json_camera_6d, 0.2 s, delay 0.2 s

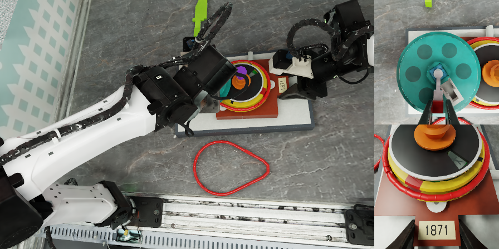R 238 -95 695, -55 25 80, 4 -95 32, 50. L 28 -71 646, 18 -20 96, 98 -2 -18, 12. Camera 712, -20 -31 -93
{"right": {"position": [0.238, -0.095, 0.695], "rotation": [-0.831, -0.214, -0.513, 0.044, -0.945, 0.323], "gripper": 0.050}, "left": {"position": [0.028, -0.071, 0.646], "rotation": [-0.053, -0.980, -0.191, 0.983, -0.017, -0.185], "gripper": 0.012}}

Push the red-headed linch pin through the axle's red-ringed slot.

{"right": {"position": [0.238, -0.095, 0.695], "rotation": [-0.831, -0.214, -0.513, 0.043, -0.945, 0.324], "gripper": 0.009}, "left": {"position": [0.030, -0.094, 0.644], "rotation": [-0.098, -0.965, -0.242, 0.978, -0.049, -0.203], "gripper": 0.000}}
